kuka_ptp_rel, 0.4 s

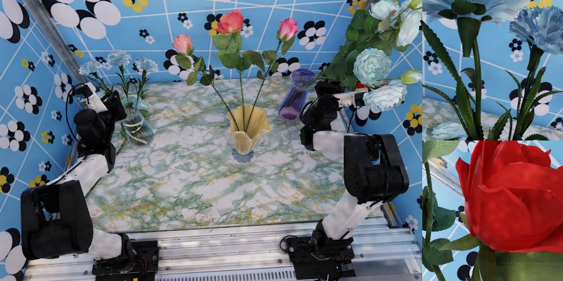R joints 1 103 51 68 43 47, 466 -421 273, 70 -69 20, -25 -50 -83, 0. L joints 6 87 45 42 8 -19, 467 336 258, 100 -2 -1, -2 -94 33, 28. Camera -88 29 827, 53 -1 -85, -5 -100 -2

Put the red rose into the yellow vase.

R: PTP_REL {A1 0.16, A2 -5.00, A3 -4.25, A4 4.31, A5 -0.89, A6 -2.33}
L: PTP_REL {A1 1.69, A2 -12.14, A3 -10.01, A4 -2.30, A5 1.66, A6 0.02}
L: GRIP(28.4)
